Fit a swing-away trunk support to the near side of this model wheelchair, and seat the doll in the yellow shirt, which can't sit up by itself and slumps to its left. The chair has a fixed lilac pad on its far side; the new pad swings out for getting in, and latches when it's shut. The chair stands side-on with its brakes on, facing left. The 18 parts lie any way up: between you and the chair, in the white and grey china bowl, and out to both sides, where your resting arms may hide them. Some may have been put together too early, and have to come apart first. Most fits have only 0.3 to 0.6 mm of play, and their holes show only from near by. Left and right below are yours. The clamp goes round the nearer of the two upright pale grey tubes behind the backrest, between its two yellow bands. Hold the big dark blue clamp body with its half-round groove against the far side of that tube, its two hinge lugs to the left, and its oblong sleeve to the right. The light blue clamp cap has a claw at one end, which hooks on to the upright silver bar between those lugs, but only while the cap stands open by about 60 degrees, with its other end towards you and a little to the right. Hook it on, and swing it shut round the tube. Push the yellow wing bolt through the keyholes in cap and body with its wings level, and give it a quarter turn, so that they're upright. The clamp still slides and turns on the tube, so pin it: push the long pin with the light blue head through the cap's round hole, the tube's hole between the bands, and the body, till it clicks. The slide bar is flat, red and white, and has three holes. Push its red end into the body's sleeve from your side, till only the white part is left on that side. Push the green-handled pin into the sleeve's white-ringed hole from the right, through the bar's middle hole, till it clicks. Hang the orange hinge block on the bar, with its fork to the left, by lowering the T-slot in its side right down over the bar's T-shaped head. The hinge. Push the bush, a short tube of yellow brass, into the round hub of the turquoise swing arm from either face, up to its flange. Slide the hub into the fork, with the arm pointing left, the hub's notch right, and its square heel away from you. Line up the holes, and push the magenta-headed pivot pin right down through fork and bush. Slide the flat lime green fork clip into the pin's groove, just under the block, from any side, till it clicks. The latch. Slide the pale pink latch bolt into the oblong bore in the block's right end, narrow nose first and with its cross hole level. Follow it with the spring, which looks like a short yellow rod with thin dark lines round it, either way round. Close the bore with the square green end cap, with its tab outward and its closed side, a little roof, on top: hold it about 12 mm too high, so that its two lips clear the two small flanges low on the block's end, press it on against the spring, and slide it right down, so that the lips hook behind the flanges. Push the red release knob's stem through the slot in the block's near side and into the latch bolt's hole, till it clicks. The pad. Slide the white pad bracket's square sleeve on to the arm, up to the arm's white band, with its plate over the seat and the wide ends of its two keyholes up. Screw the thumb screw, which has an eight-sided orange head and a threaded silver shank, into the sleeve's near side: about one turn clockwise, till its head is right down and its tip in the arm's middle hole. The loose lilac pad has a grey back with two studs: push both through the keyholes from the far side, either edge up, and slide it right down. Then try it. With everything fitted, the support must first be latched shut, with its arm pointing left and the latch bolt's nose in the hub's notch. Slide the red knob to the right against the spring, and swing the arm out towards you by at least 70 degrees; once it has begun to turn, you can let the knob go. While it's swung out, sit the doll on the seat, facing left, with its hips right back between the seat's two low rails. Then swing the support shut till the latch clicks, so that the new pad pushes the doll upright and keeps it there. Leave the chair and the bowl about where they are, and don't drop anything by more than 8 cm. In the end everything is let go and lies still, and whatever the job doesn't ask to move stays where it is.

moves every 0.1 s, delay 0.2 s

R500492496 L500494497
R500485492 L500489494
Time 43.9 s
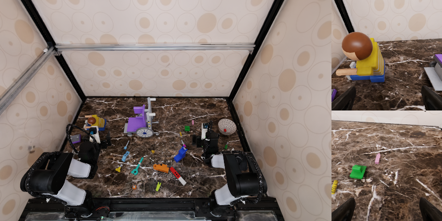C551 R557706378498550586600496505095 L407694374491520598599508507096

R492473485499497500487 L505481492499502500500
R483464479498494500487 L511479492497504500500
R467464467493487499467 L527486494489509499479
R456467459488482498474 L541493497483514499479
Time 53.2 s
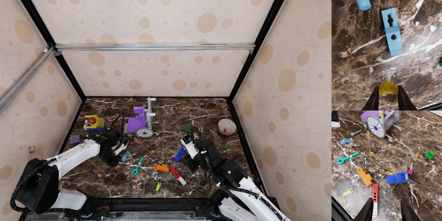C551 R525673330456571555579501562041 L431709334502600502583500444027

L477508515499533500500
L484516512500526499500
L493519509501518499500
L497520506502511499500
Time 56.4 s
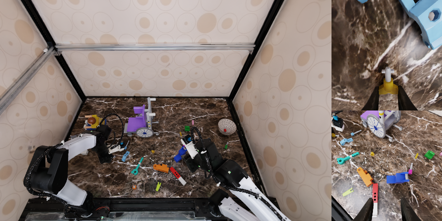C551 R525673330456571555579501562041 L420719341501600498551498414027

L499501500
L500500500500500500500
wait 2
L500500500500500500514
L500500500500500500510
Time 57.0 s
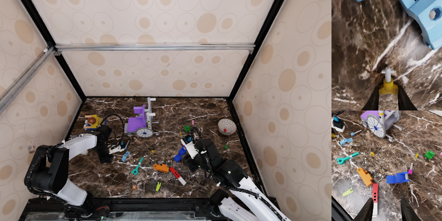C551 R525673330456571555579501562041 L420719341500600498550498414027

L500500500500500500506
hold
hold
hold
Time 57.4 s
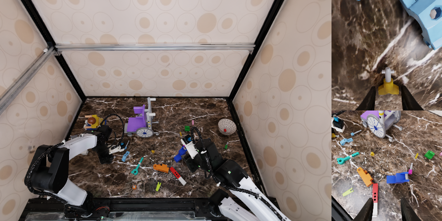C551 R525673330456571555579501562041 L420719341500600498550498414037

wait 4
R508499509500506501500 L500486501
R517498518501512501500 L501472501
R532496531502520501500 L520461506502499499500
R542494538503525502500 L538455510504498497500
R552494540503529502500 L561462509504497496505
R556493539504529502500 L572470506502493495505
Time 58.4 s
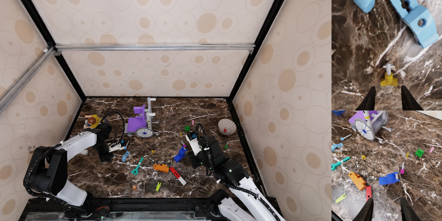C551 R534672337466570563589501546041 L425711344500600500548500412037

R554491533505527501500 L579475508501491494500
R551490527505524501500 L580479512501489493500
R544490520505520501500 L579479516501488493500
R539489516505517501500 L579478516502488493500
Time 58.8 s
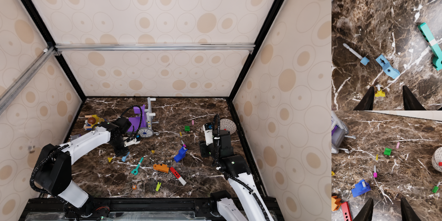C551 R553672348488568572599500516041 L451702348504600505547503412041

R530489512504513501500 L580479514502488493500
R523489510504510501500 L581480510502489493500
R513490507503506501500 L580484504501489493500
R507489506503503501500 L580487500501490494500
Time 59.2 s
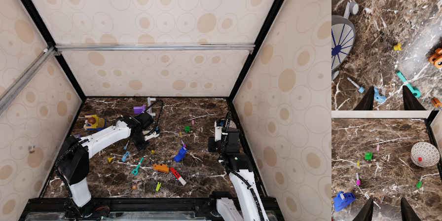C551 R564673351500568574600500500041 L478696353511599510552503415041

R502489505503501501500 L576492493501490494500
R501489505503501501500 L573495489501490494500
R501489505503501500500 L562500485500491495500
R501489504503501500500 L555503485500491495500
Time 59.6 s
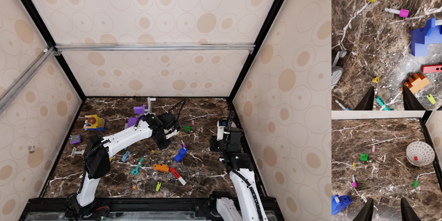C551 R565673352502568574600500497041 L506693351518598513555501417041

R501490504503501500500 L539512490500492497500
R501493502 L529519495500493498500
R500497501 L516522502500494499500
L512520507501495498500
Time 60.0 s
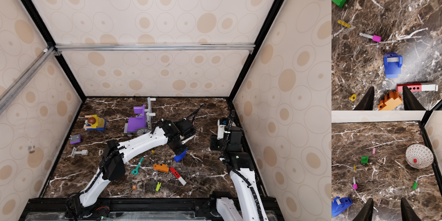C551 R565670353502566575600500497041 L522697345521597513558498419041

L508510510503496497500
L505505509503497498500
L503503508502497499500
L503502507502497499500
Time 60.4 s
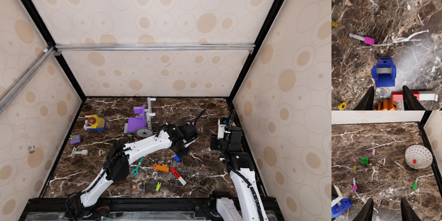C551 R566670353503566575600500496041 L524701345521597513560498420041

L503501507502497499500
L503502507502498499500
L503501506
L502500504
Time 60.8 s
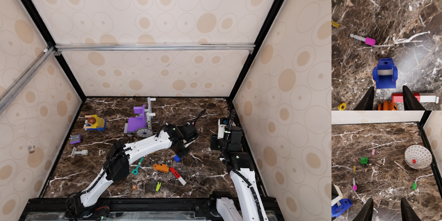C551 R566670353503566575600500496041 L524701345521597514561498421041

L502498503
L501497503
L501497502
hold
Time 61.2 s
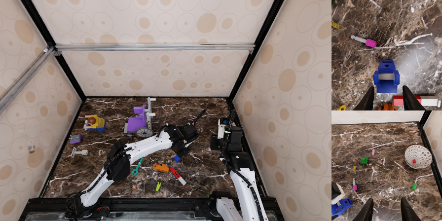C551 R566670353503566575600500496041 L525702346521597515562499421041

hold
hold
hold
hold
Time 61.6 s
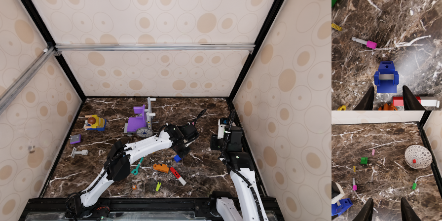C551 R566670353503566575600500496041 L525702347521596515562499421041

hold
L500509503
L502516505
L502517505
L502520504500500501500
L501519503
L501518502
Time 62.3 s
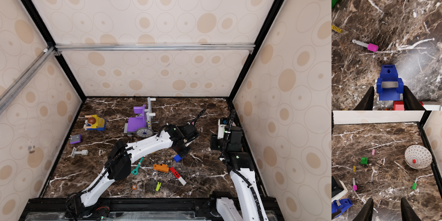C551 R566670353503566575600500496041 L526704348522596516562499422041

L500517502
L500516502
L499516501
L499516500500500502500
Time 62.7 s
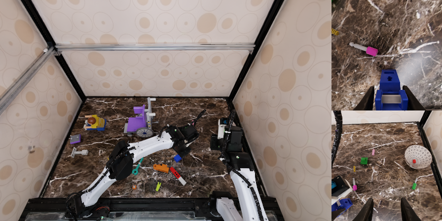C551 R566670353503566575600500496041 L527707349522596516562499422041

L499515500
L498513499
L498511498
L497509498
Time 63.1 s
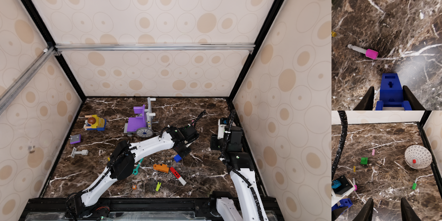C551 R566670353503566575600500496041 L528710350522596517563499422041

L497508498
L497508498
L497508497
L497507497
